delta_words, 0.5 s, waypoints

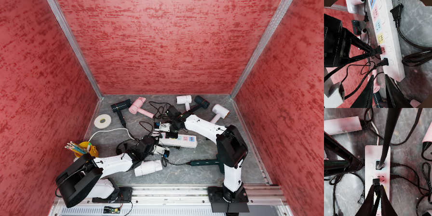R 34 788 410, -37 92 10, 10 -6 99, 14. L -28 780 372, 43 53 73, -26 85 -46, 26. Camera 877, 0 78 62, 100 0 0

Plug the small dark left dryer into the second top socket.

R right 3 down 3 away 9 tipaway 2 cw 2 tipright 2 close 14 L left 2 down 13 near 8 tipnear 3 cw 2 tipleft 3 open 1
